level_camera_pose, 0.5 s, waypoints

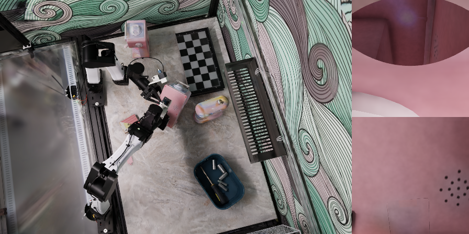R -51 1294 338, 39 73 56, 83 -1 -56, 9. L -70 1310 398, 72 16 -67, -28 -83 -49, 46. Camera 1417, 0 97 24, 100 0 0
R487824334539573556583499444009 L483827349572516433472417451046

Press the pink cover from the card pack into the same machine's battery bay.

R483816326536577553582500443011 L481827346568515428462422449001
